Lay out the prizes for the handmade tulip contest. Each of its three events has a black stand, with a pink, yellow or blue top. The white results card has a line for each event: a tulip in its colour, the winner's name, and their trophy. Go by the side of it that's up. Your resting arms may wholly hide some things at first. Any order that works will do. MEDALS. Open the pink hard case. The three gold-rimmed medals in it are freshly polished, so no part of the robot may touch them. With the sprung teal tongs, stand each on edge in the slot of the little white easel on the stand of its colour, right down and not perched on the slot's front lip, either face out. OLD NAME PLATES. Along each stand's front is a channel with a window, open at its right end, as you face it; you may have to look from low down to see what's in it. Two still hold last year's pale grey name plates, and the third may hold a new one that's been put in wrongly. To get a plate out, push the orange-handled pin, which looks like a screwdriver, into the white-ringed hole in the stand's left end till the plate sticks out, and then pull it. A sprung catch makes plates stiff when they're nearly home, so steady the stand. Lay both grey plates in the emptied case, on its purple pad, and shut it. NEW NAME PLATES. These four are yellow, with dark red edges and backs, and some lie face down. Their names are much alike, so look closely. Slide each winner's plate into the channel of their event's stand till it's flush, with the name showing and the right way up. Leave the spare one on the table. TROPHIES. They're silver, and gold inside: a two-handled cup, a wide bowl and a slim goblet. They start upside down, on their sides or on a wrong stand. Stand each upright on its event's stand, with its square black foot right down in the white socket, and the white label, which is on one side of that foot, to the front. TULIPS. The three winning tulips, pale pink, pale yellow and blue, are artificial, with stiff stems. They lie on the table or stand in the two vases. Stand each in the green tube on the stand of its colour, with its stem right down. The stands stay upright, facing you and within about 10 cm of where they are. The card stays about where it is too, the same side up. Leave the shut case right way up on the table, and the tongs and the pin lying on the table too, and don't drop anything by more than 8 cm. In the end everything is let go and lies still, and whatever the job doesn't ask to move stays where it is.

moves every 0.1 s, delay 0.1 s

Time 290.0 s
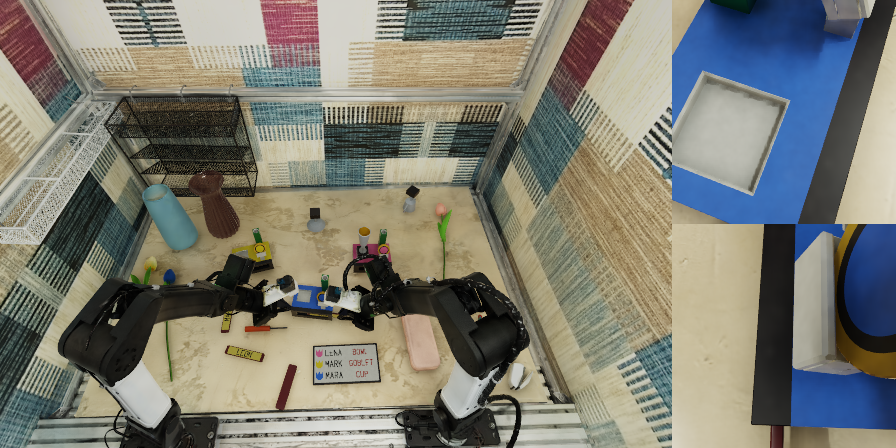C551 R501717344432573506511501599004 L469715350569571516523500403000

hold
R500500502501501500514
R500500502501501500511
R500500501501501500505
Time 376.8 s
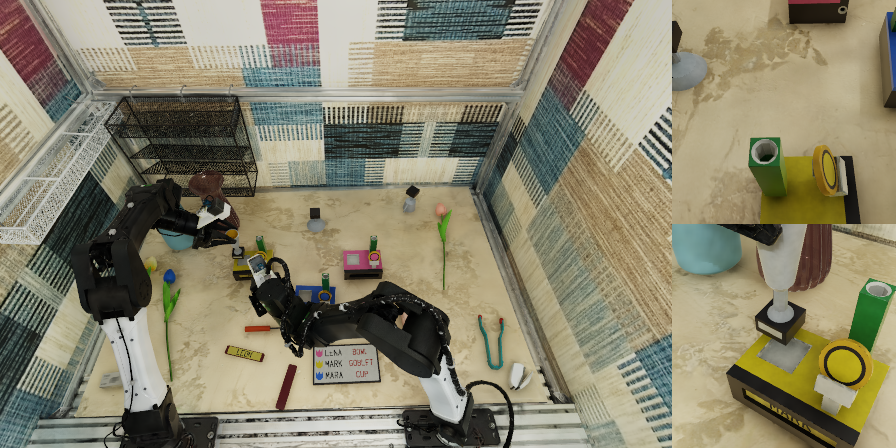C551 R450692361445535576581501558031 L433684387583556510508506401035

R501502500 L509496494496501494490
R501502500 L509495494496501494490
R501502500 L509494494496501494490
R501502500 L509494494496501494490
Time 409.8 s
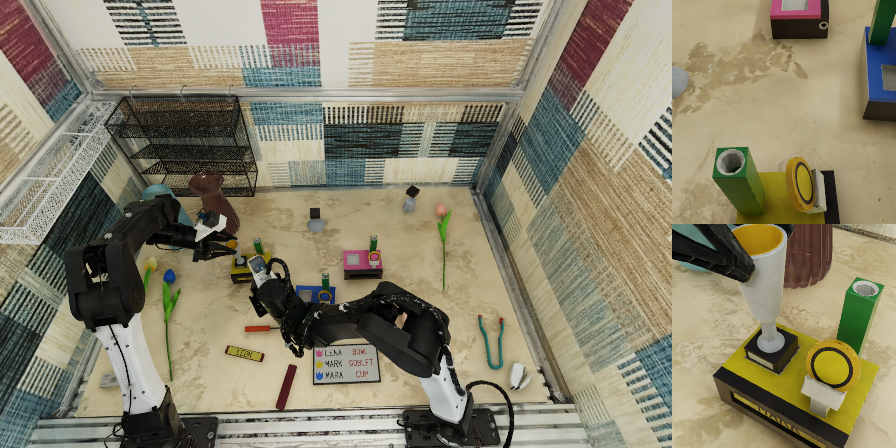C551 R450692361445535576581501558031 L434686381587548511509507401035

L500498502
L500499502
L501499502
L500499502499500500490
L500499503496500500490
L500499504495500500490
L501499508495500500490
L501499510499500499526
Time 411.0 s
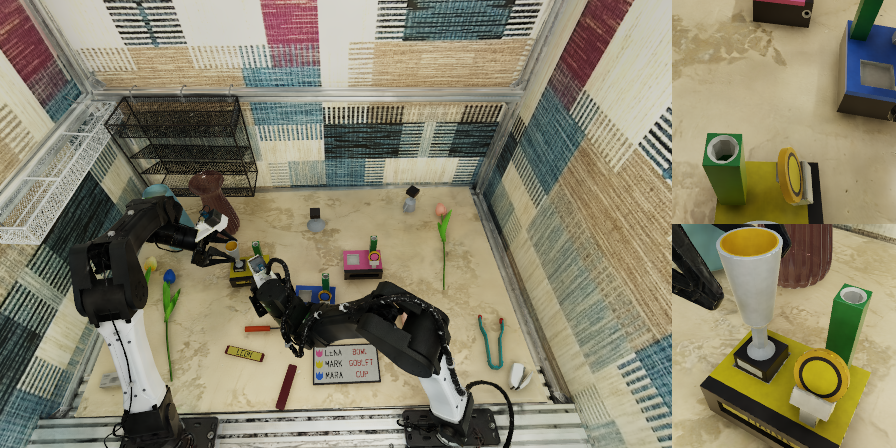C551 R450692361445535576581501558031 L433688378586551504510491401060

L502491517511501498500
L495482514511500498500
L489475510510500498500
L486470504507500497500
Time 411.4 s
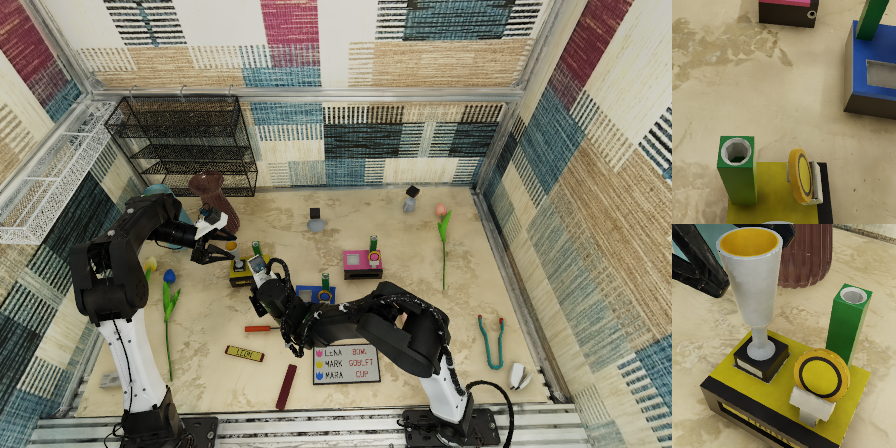C551 R450692361445535576581501558031 L432686381586552505509495401060

L484468498504500497500
L489477497502500497500
L495487496500500496500
L500495496499501496500
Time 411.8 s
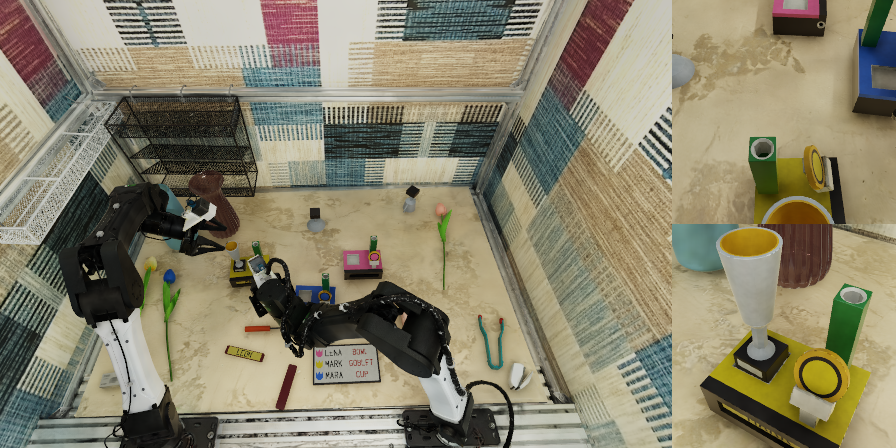C551 R450692361445535576581501558031 L428678381585551508509500400060

L501497498500500497500
L501496501501500497500
L500495502502500497500
L500495501502500497500
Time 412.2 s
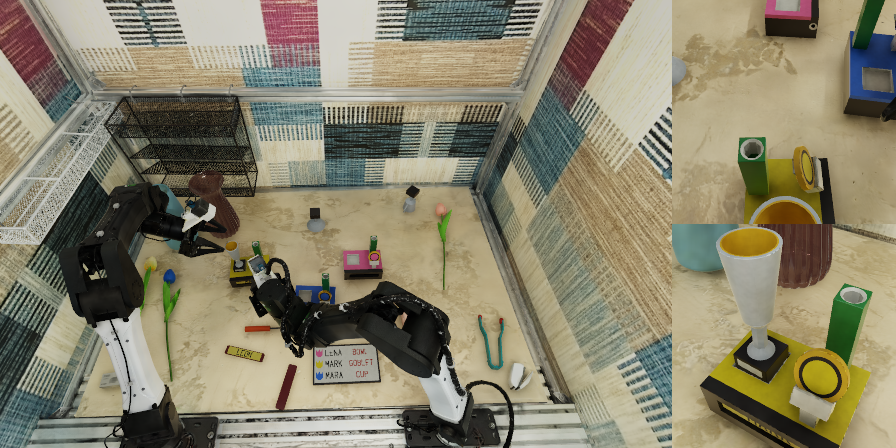C551 R450692361445535576581501558031 L428678380586551507509498400060

L500496502
L500498501
hold
hold
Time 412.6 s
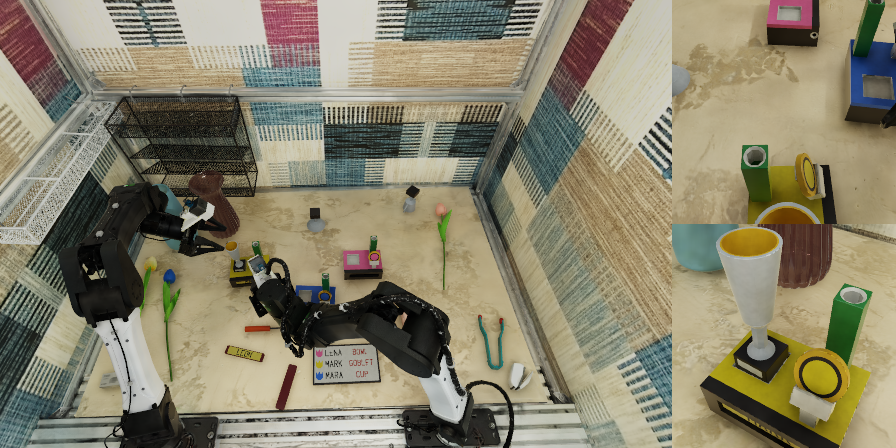C551 R450692361445535576581501558031 L428677381587549507509500400060

hold
hold
R510498495505497495500 L497498486499499501500
R520497491510493490500 L494494472499498501500
R519495491510493491500 L494494472
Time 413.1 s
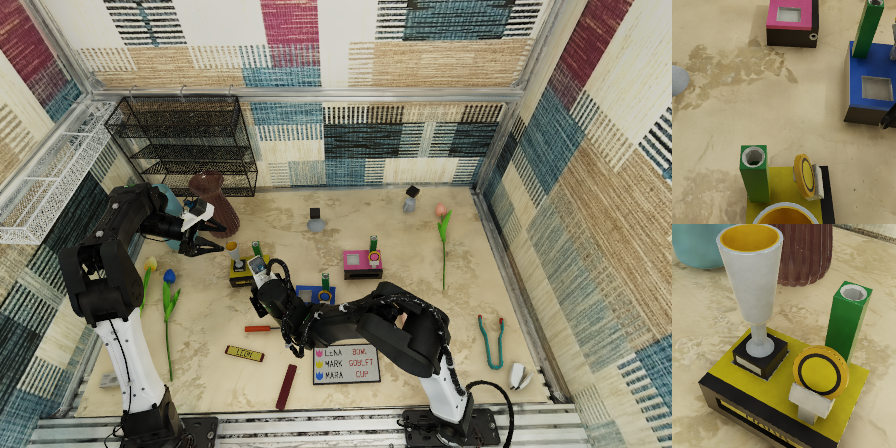C551 R453695359446537575580495560031 L428679378588548506510495401060

R518483489513491492500 L501487475501494506500
R518472490516489493500 L509486478499489511500
R525473486519487490500 L515493472495485514482
R526474486520486489500 L517498473494482516482
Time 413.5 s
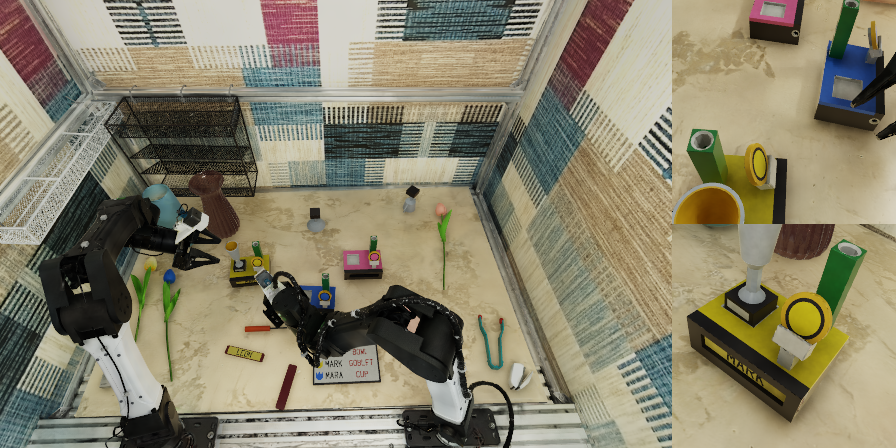C551 R461695355443537574572478566031 L429676368585552512519492402052

R524476486520486489500 L517506474493480516490
R522478486519486488500 L515513475492479516500
R515480489516488492500 L509512485494482514500
R513481489515489492500 L509512485495482513500
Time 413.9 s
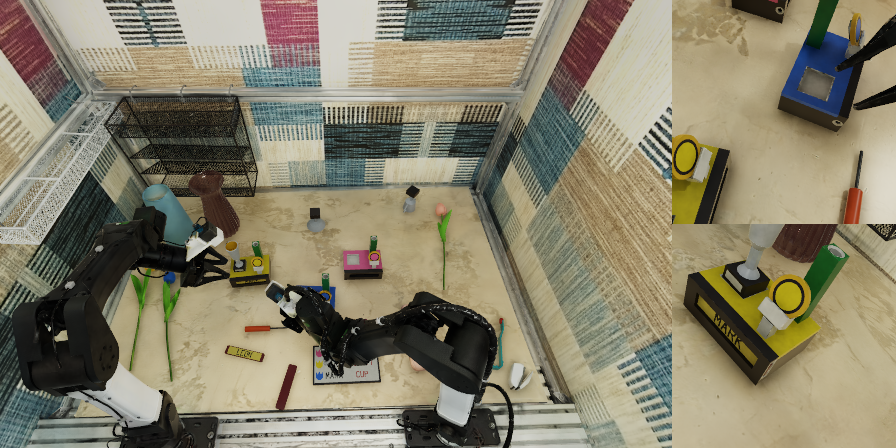C551 R469693351440534572560460569031 L436677356577562516532485406042

R514483489514489492500 L510513483496482513500
R516485488513489492500 L511515478496482513500
R517484489513489492500 L512512478497482512500
R517485488514489492500 L511513480498481512500
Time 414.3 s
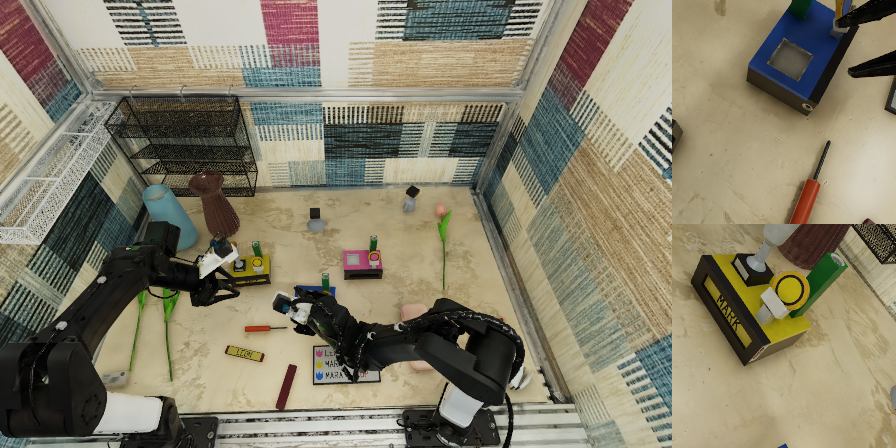C551 R475690347436533570547445569031 L442681345567572519545480413042

R517487487514489491500 L511515478497480512500
R517488487513489491500 L512516478498479512500
R517488487513489491500 L511516479498478512500
R518491487513489490500 L510516480499477512500
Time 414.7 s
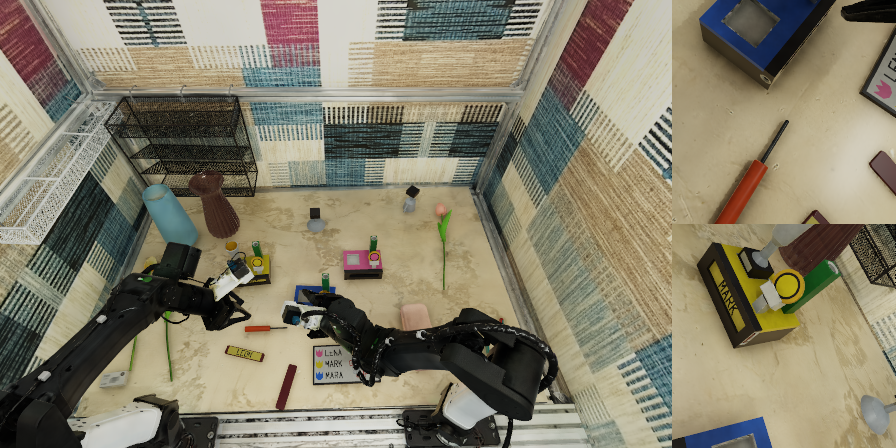C551 R481686344433530568536433565031 L449686331557580519556479420042

R512496489509491491500 L503510494501480509500
R512499488508491490500 L503510495502479508500
R514500487509491489500 L505512493502478508500
R519500485510490488500 L512515482501478509500
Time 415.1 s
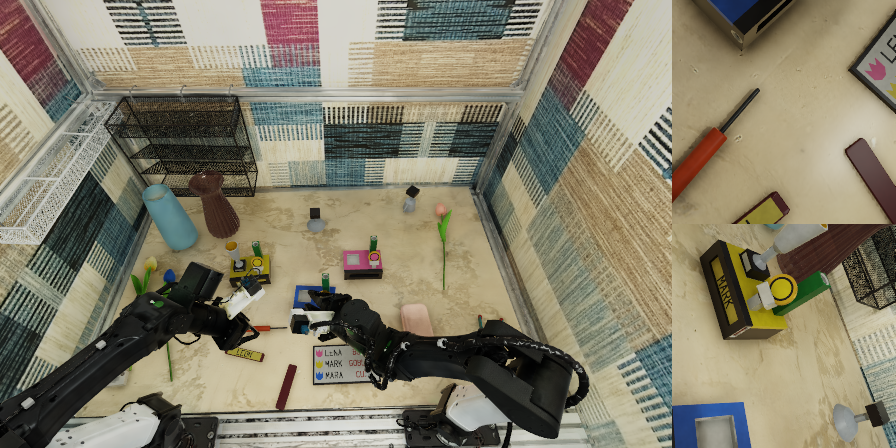C551 R484684342431529566526425560031 L453690324548586519566480427042

R514501489507492491500 L506509492503481506500
R514501488507492490500 L505509495503478506500
R516503486508491489500 L506511494503476507500
R520504484509490487500 L512514485502478508500
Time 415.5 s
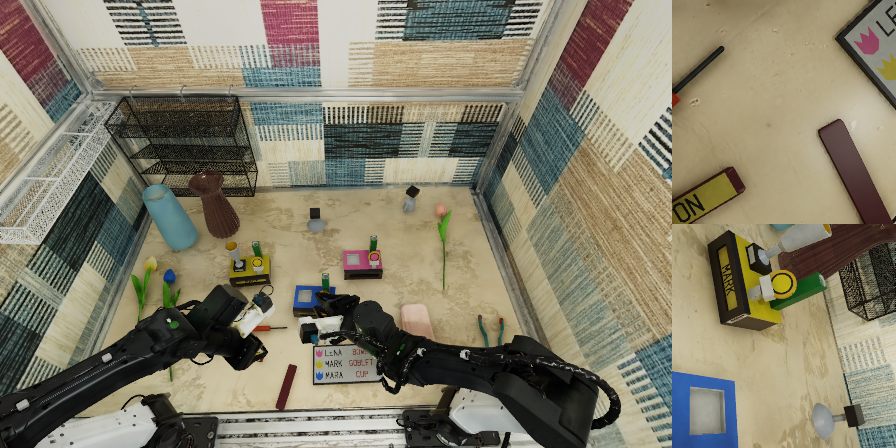C551 R489683339429529564516418554031 L457695315538591519574482436042

R521502484511489486500 L512518482500476508500
R521503483511488485500 L510520483500473509500
R519507483509489485500 L508516488501475507500
R522509481510487483500 L510515488501474508500
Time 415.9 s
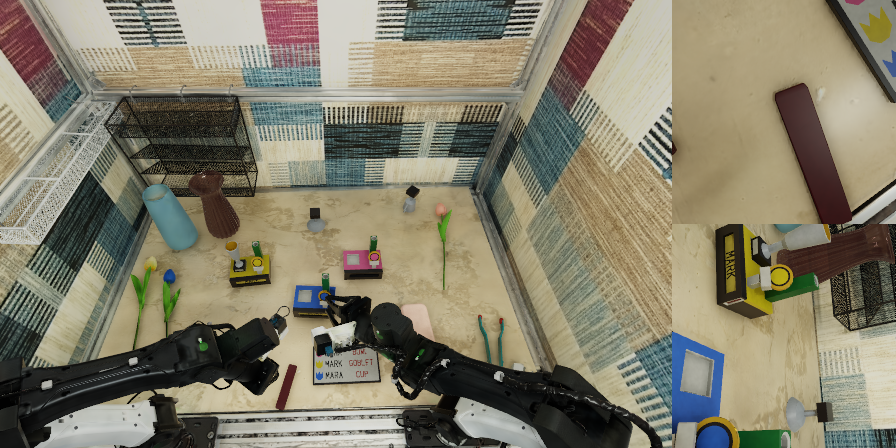C551 R496680336427528563503410544031 L463702304524596516583488446042

R523511480510487482500 L513511490502473506500
R519512482508489484500 L512506496504477504500
R517513480507488484500 L511505498503478503500
R517516480506488483500 L509504501503479503500
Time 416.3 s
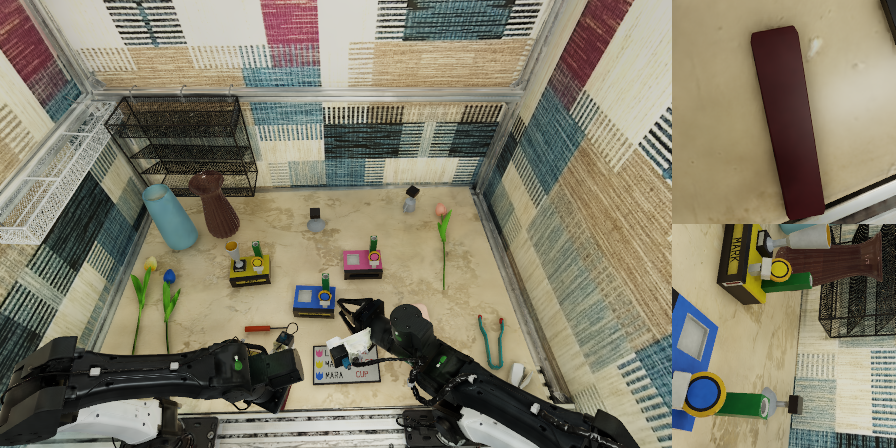C551 R503677333425529560489406531031 L466708296510599512592495461042

R519515482506489484500 L509506501503481504500
R512513484503490488500 L506503502504486502500
R509514486502491489500 L503498505505491500500
R507513486501491490500 L502495508506494499500
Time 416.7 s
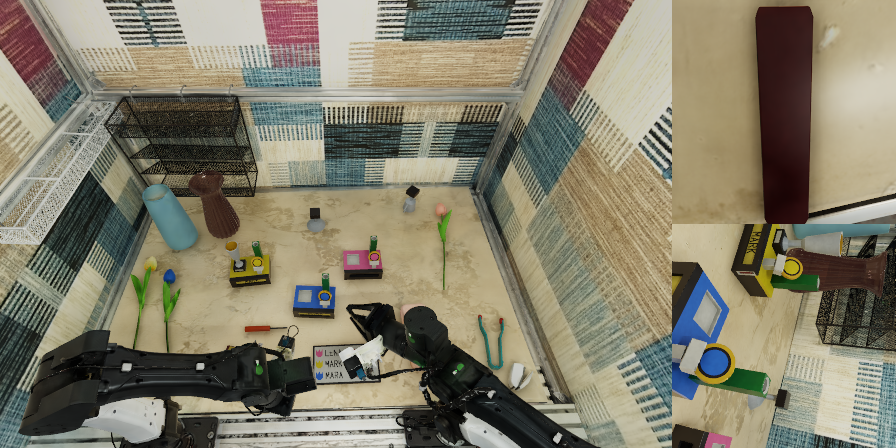C551 R508677329425532558477405522031 L467711294502599510597500476042

R508507488503493492500 L503495508506496498500
R508503488503493493500 L503495508506497498500
R507501489503493494500 L503496508506498498500
R507501490503493494500 L503496508506499499500
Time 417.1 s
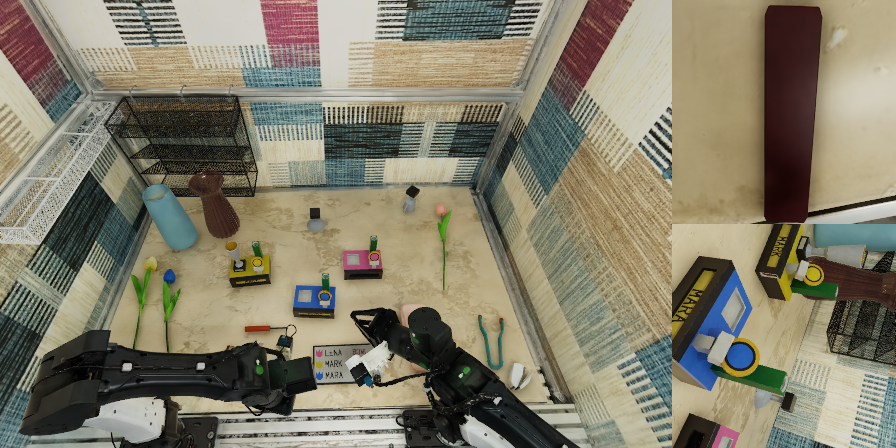C551 R511679327425536556468407517031 L467711294502599510598500479042

R506500490503493495500 L503496507506499499500
R503496491502494497500 L503496505504500498500
R500495493501495499500 L502498503
R499495494500496500500 L502498502
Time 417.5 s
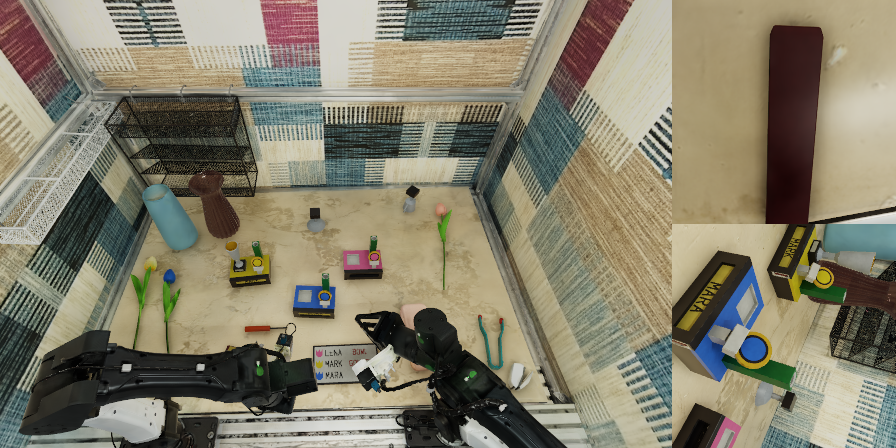C551 R513681326425538554463408514031 L468710296502599515598501480042

R499495496 L501499501
R499494496
R499494497
R499494497
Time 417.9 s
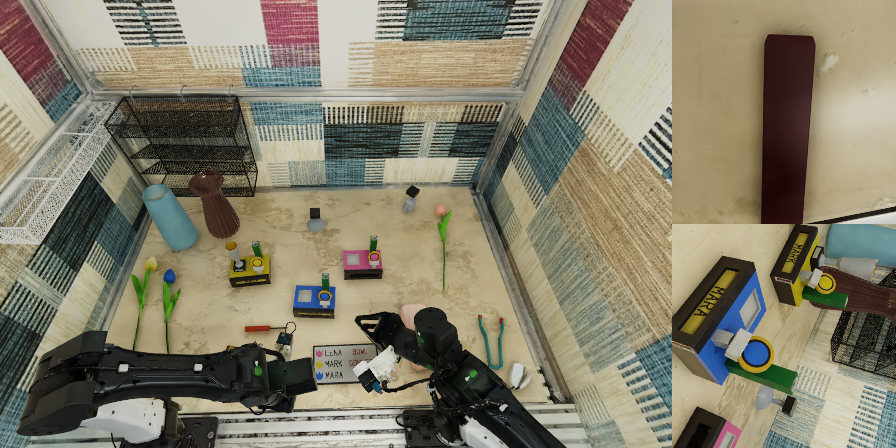C551 R513681325424539552462408513031 L468710296504599516598499480042

R499496498 L498502499
R499498499 L498502499
L498502499
L498502499
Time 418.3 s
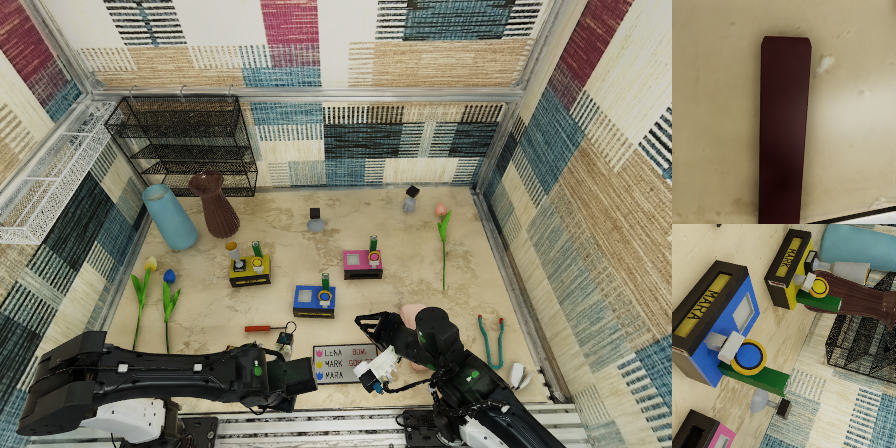C551 R513679325423538552463408513031 L468710296504599516598499480042

L498502499
L498501499
L499501499
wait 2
L502510509
L504519519500502501500
L505524522
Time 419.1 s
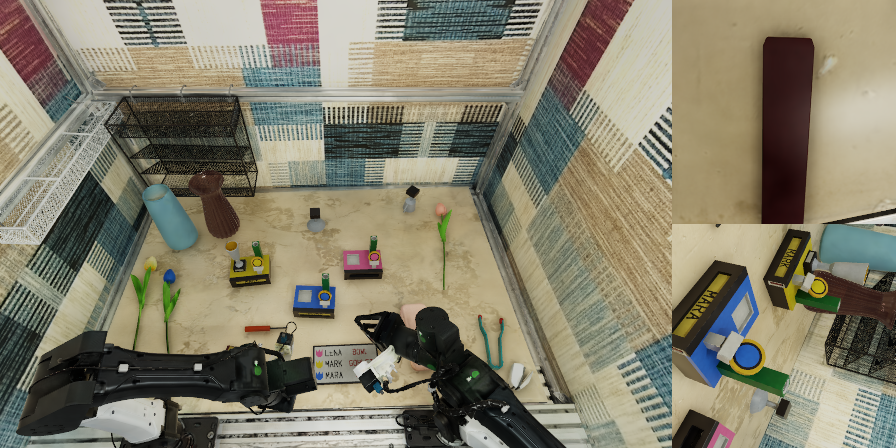C551 R513679325423538552463408513031 L468711297504599516598500479042

L507524519500503500500
L508519511500504499500
L508516507500503498500
L506515503
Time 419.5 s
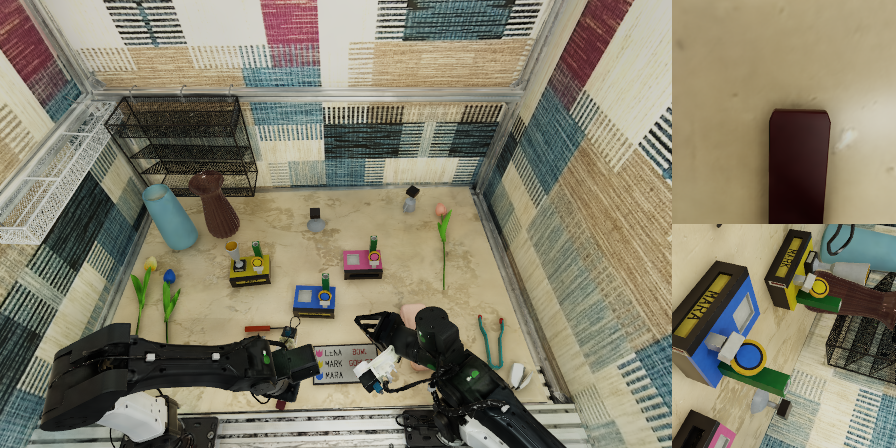C551 R513679325423538552463408513031 L469717303503599516597501478042

L504515501
L503511501
L502508501
L502505501
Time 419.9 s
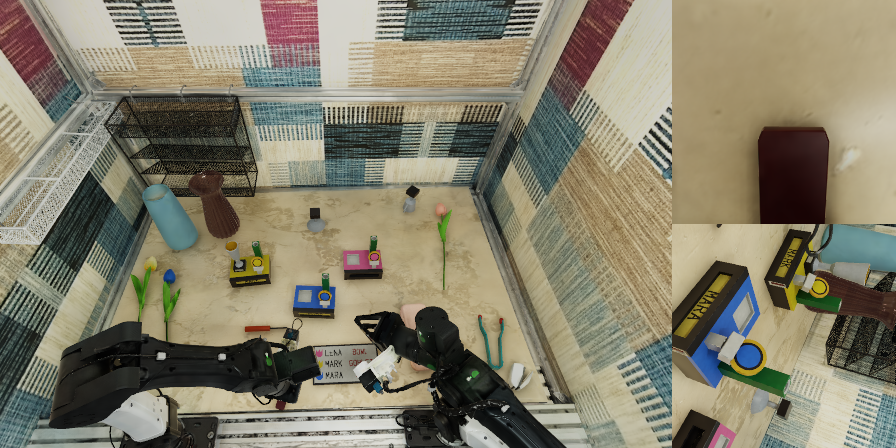C551 R513679325423538552463408513031 L469720303503599517597501476042

L502505501
L502505501
L501505500
L500505500
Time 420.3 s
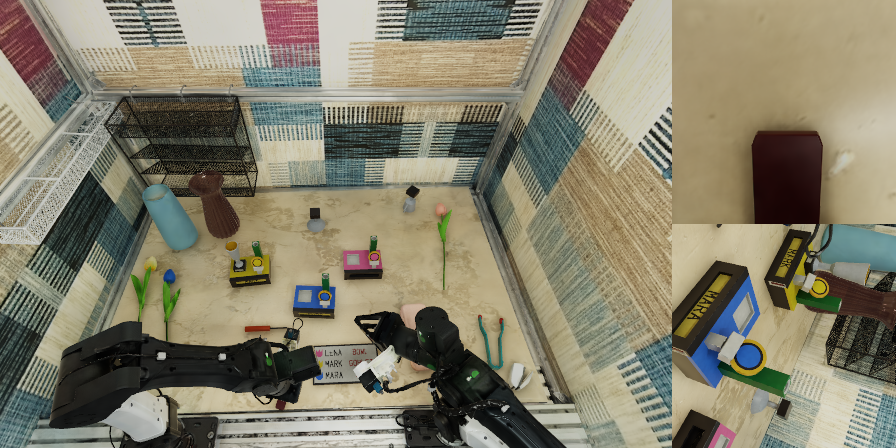C551 R513679325423538552463408513031 L470720303504599517597500476042

L500505500
L500505500
L500504500
L500505500498499501460
L500505500498499501460
L501505499499500500480
L501504499499500500480
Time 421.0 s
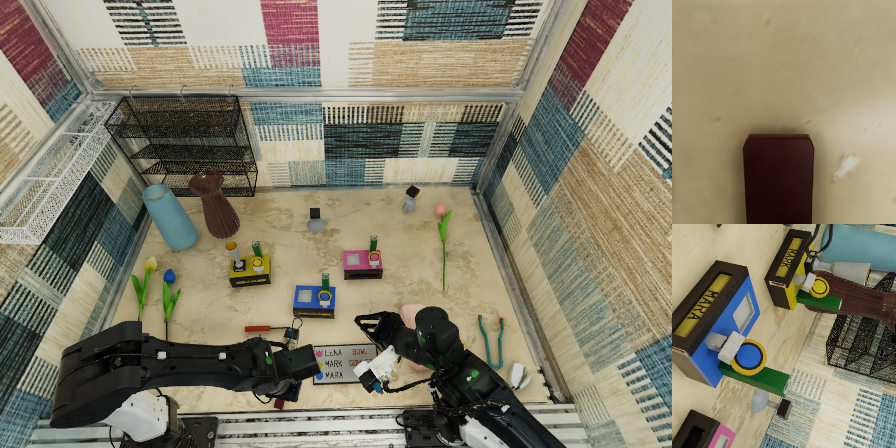C551 R513679325423538552463408513031 L469720303504599517597500476021

L501505499499500501480
R494502507499494504500 L501493499
R489503514497488508500 L501481500498501500490
R483503518497482512500 L505471510496505495490
R477499513499476515500 L510462521494509489490
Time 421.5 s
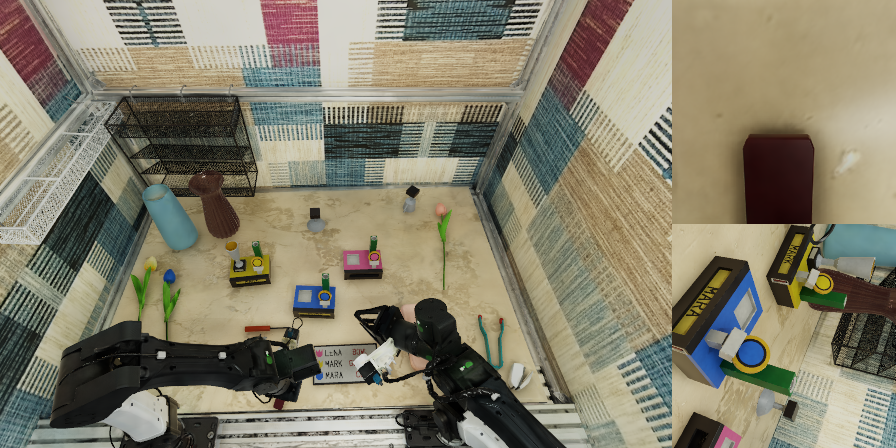C551 R512682330422539549465408518031 L469719303504599515597500476021

R478490502504478514500 L509467520495509489490
R479486501505477516500 L511469519494513487490
R479482504506476518500 L512469519492517486490
R484487504504481514500 L512473514494514488490
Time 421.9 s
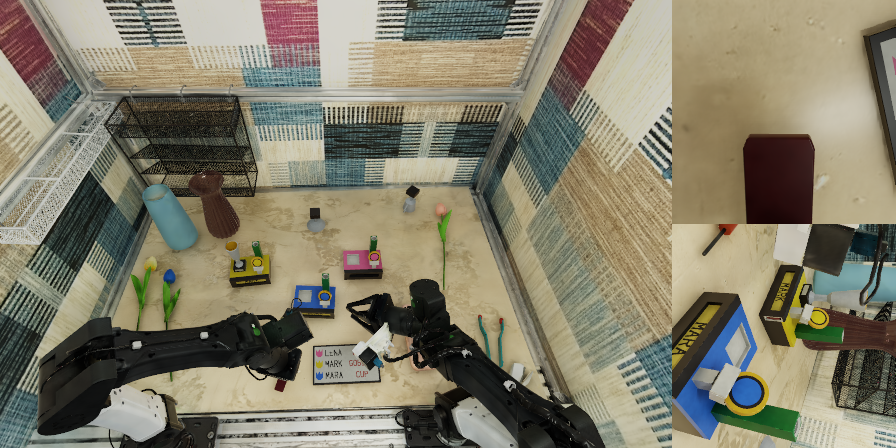C551 R507684335411532534473406518031 L471711311514599509595489471021

R484490505502480514500 L515468519495515485490
R483485504503479516500 L516466518494517484490
R487487504503482513500 L514470514494515486490
R493490497502488509500 L514469519494515485490
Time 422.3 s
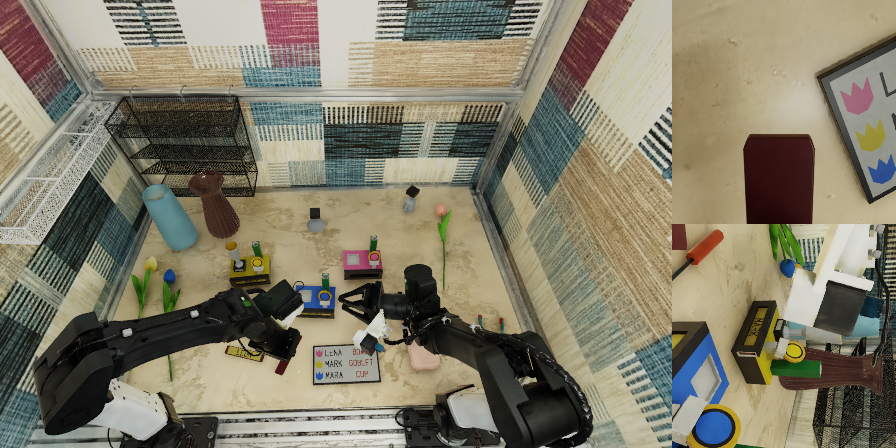C551 R501685341404521516482403517031 L473702321530596501589473463021

R498488490503492506500 L513472517492518485490
R499492491502494504500 L512477511493515487490
R500497492500496502500 L511474514493514486490
R501499493499497501500 L511474510493515487490
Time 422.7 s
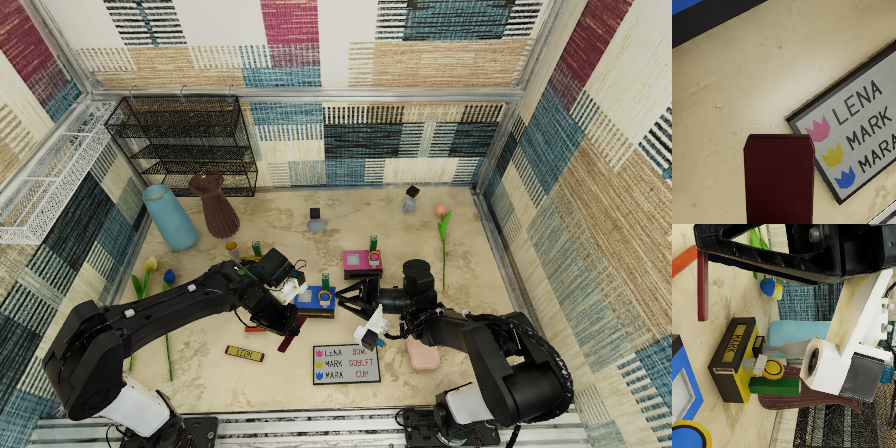C551 R501683340402516513486402512031 L475697327538592493581462456021

R501501494 L513473512493514487490
R501501495 L509479508495510489490
R501502496 L508481502495510490490
R501503497 L508482500495509491490
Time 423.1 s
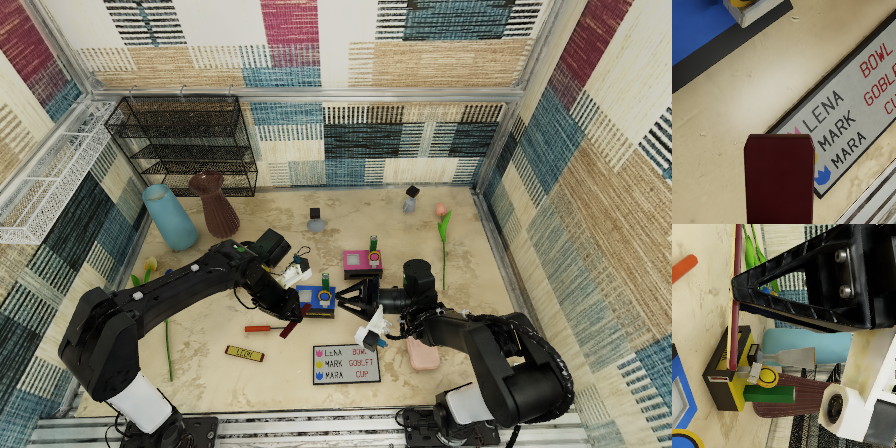C551 R501681339402514510487401511031 L477692332546587483572452450021

R501504498 L508482504495508491490
R501505498 L508483505496507492490
R501504499 L507484504496506493490
R501503499 L507485502496505493490
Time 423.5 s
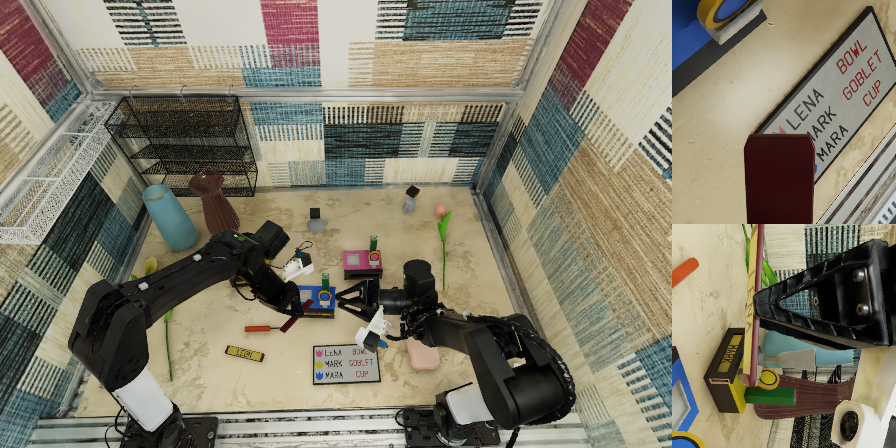C551 R501682339402515510486402512031 L478689335550584478566447447021

L506485502496505493490
L506485503496505493490
L506486502497504494490
L506488500497503495490
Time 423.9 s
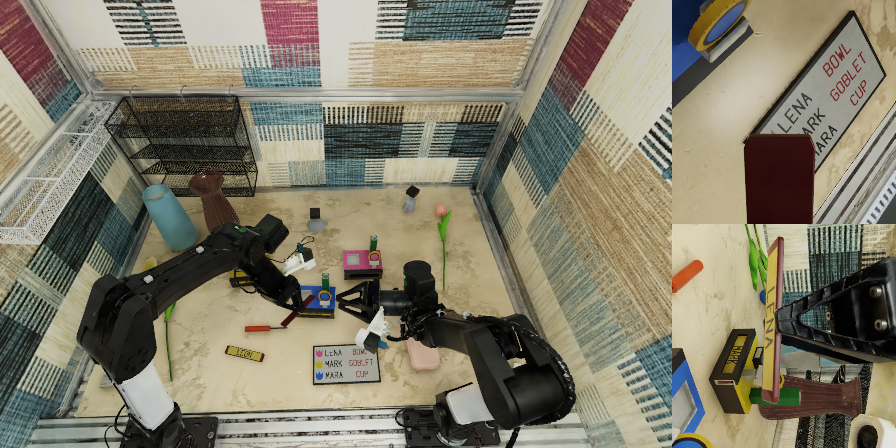C551 R501683339402515510486402513031 L479687337552582475563444446021

L505490497498502496490
L505491498498501496490
L505491498498501496490
L505491498498501496490
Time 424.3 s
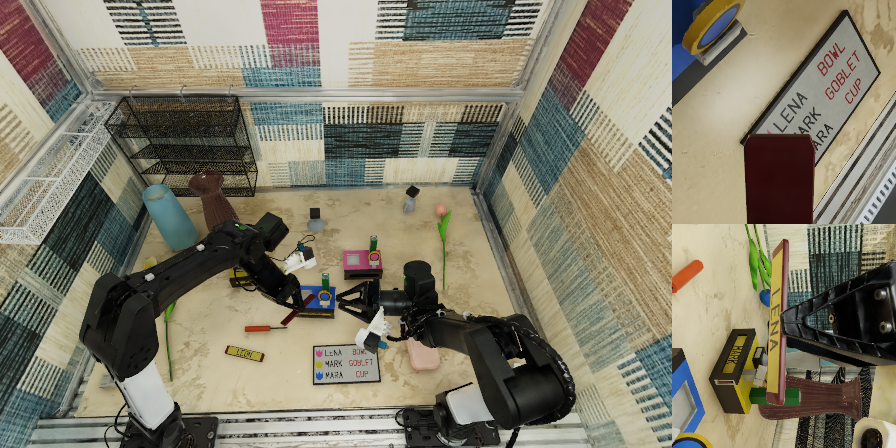C551 R501683339402515510486402513031 L479687337552581474561443446021

L504492499499501497490
L503495500
L501498500
hold
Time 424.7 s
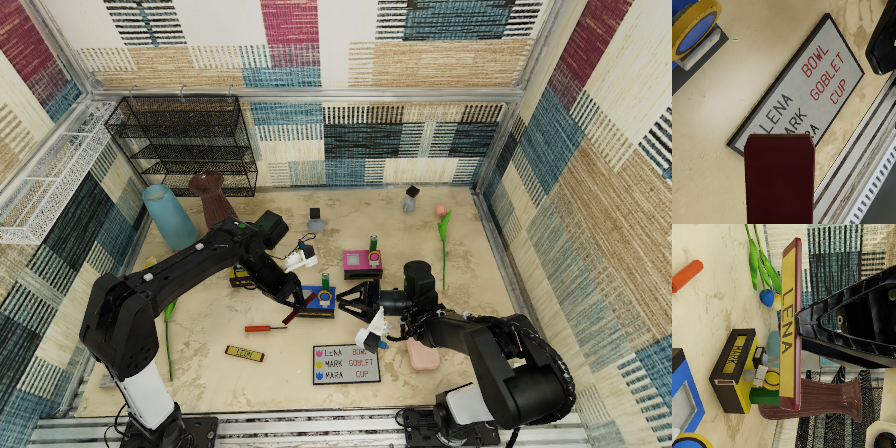C551 R501683339402515510486402513031 L480685336555579473559440446021

hold
hold
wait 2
R494498503495500495500
R488497504490500489500
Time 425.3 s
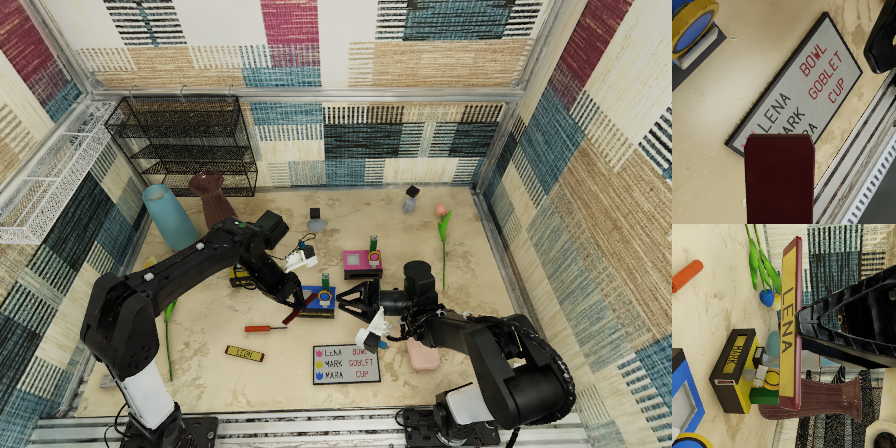C551 R501683339402516510486402514031 L480685336555579472559440446021

R483495507486500485500
R481498505483499482500
R483507502479500479500
R485512500477501478500
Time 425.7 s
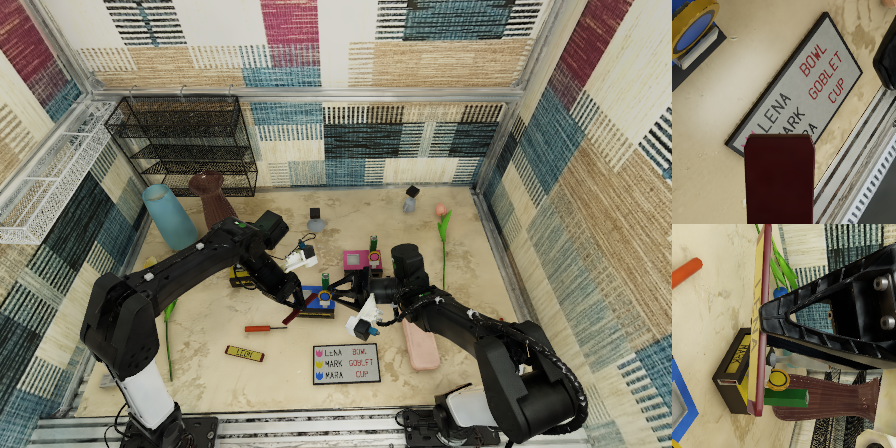C551 R495677342405529508473406523031 L480685336555579472559440446021

R485516499479501480500
R485520497481501482500
R486521495486500487500
R487517496490500492500
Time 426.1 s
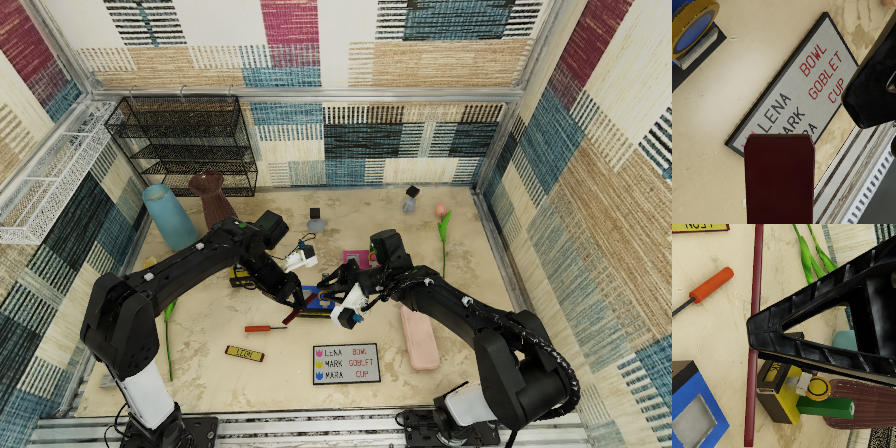C551 R491679343410543503460415536031 L480685336555579472559440446021

R489513498493501496500
R490507500496501498500
R489504501
R488504501
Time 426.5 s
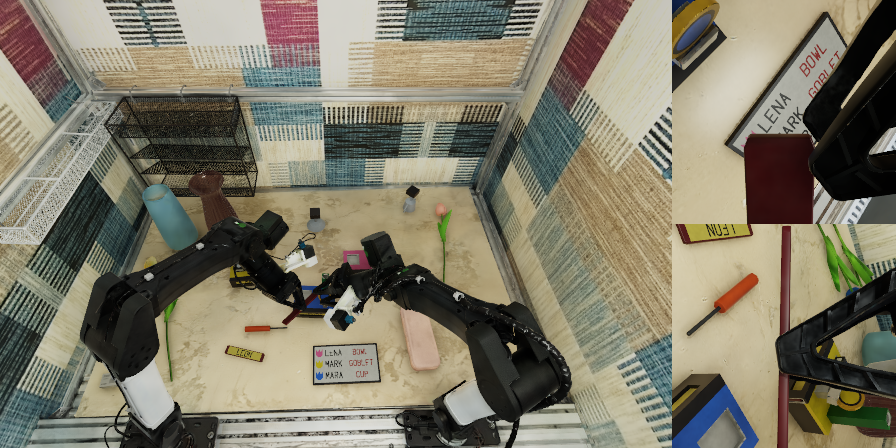C551 R489683342412548501457420541031 L480685336555579472559440446021

R487505501
R486506501
R488505501
R491504501
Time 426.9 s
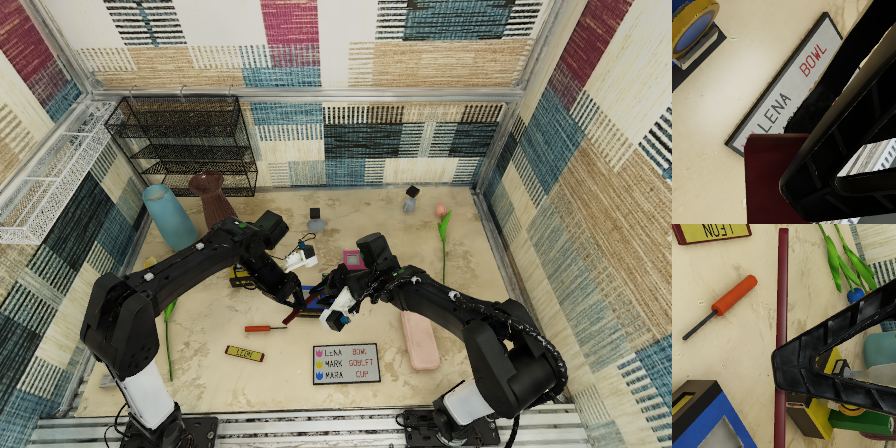C551 R486684342413548501456420541031 L480685336555579472559440446021

R493503501
R494502501
R494503500
R494503500498499500468
